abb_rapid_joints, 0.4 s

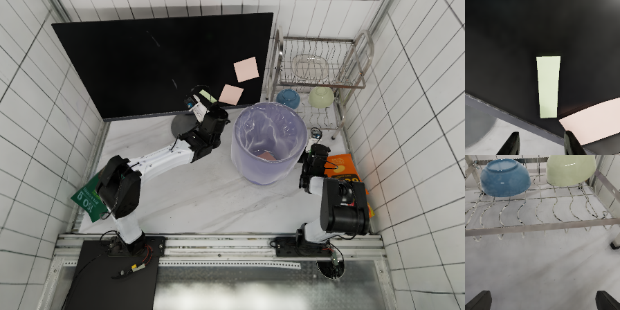R joints -7 88 25 38 1 2, 388 -356 85, 90 -13 -43, -15 -99 -1, 93. L joints -44 105 80 1 -45 -57, 453 34 241, 96 6 -28, 23 -76 61, 38. Camera -139 -42 955, 48 0 -88, 0 -100 0
T_ROB_R: MoveAbsJ [-6.8,87.7,24.5,37.8,1.5,2.2], vmax, fine, tool0;
T_ROB_R: g_MoveTo 92.8;
T_ROB_L: MoveAbsJ [-44.1,105.0,79.8,1.3,-45.1,-57.4], vmax, fine, tool0;
T_ROB_L: g_MoveTo 38.4;

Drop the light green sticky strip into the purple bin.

T_ROB_L: MoveAbsJ [-43.9,105.0,81.1,1.6,-45.2,-57.3], vmax, fine, tool0;
T_ROB_L: g_MoveTo 37.6;
